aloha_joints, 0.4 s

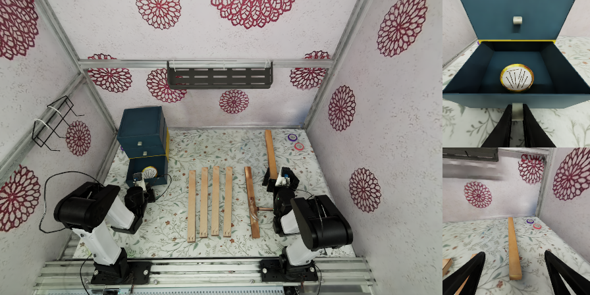R joints 5 92 8 79 16 1, 350 -316 143, 98 -18 -7, -18 -98 1, 94. L joints -9 105 12 65 -15 -7, 350 290 34, 89 11 -43, 12 -99 0, 15. Camera -111 -55 872, 64 -1 -77, -1 -100 0
[-0.151, 1.825, 0.211, 1.141, -0.257, -0.126, 0.16, 0.091, 1.600, 0.132, 1.382, 0.279, 0.026, 1.00]

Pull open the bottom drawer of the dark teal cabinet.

[-0.196, 1.767, 0.119, 1.175, -0.304, -0.144, 0.00, 0.091, 1.600, 0.132, 1.382, 0.279, 0.026, 1.00]
